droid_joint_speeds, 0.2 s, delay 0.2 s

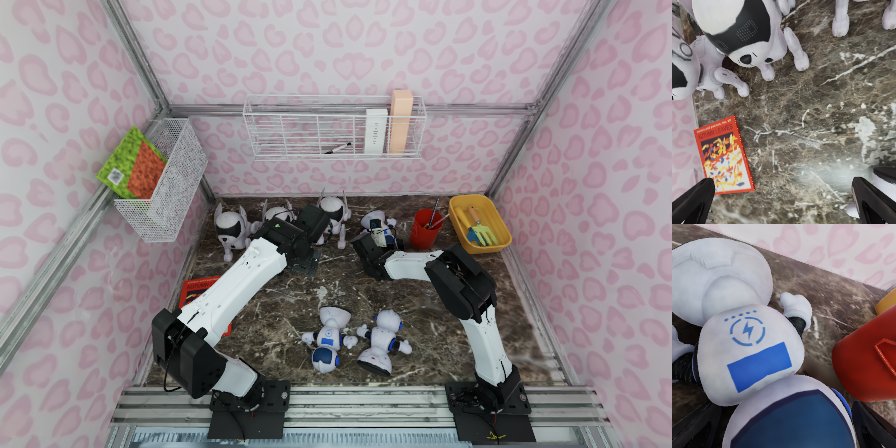R joints 40 128 77 -2 52 19, 457 -92 41, 79 -36 -49, -16 -90 40, 93. L joints -32 84 81 -73 -28 -16, 291 213 220, 43 27 -86, -13 -92 -36, 97. Camera -116 70 884, 62 2 -79, 1 -100 -1

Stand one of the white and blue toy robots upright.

[-0.01, 0.00, 0.03, -0.01, -0.02, -0.02, 0.43, 0.00, 0.00, 0.00, 0.00, 0.00, 0.00, 0.00]
